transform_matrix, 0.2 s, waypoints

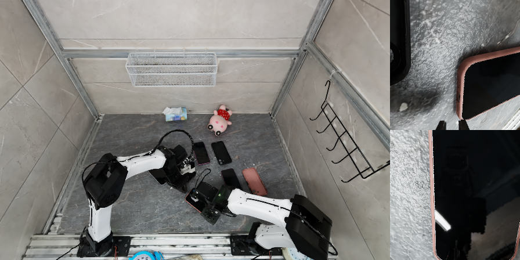R 120 -128 33, 10 12 -99, 79 -62 0, 0. L 220 -6 34, -32 -36 -88, -52 -70 48, 13. Camera -117 -57 888, 64 -1 -77, -1 -100 0
right matrix: 0.609 0.787 0.097 0.120 0.778 -0.617 0.120 -0.128 0.154 0.003 -0.988 0.033; gripper: 0.000
left matrix: 0.790 -0.525 -0.318 0.220 -0.613 -0.703 -0.362 -0.006 -0.034 0.481 -0.876 0.034; gripper: 0.013

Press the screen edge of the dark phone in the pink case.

right matrix: 0.609 0.788 0.093 0.119 0.778 -0.616 0.124 -0.129 0.155 -0.003 -0.988 0.021
left matrix: 0.790 -0.524 -0.319 0.220 -0.612 -0.703 -0.361 -0.006 -0.035 0.480 -0.876 0.034; gripper: 0.012
